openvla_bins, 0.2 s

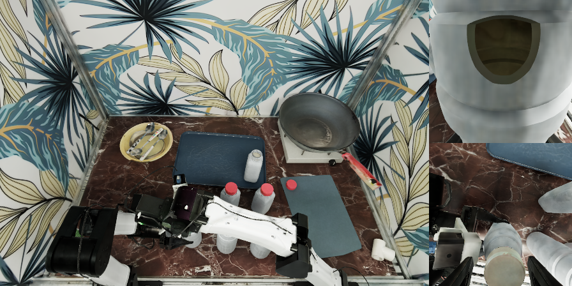R -79 213 698, -7 26 96, 98 -17 12, 62. L -80 287 798, 99 11 8, -4 79 -61, 58. Camera 884, 1 -61 -79

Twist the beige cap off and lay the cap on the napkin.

128 128 128 128 128 128 175 128 128 128 128 128 128 50
